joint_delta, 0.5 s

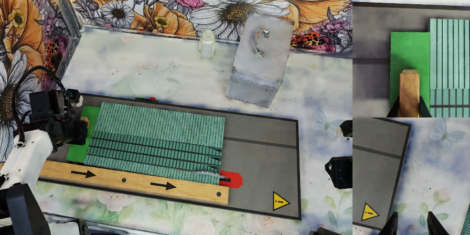R joints -19 52 51 -66 -11 -24, 196 -341 174, 42 5 -91, 12 -99 0, 38. L joints 15 83 48 -31 11 18, 318 349 85, 45 -9 -89, -12 -99 4, 20. Camera -37 37 896, 45 3 -89, 3 -100 -2

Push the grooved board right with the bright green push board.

R500500500500500500499 L461486484484531481480
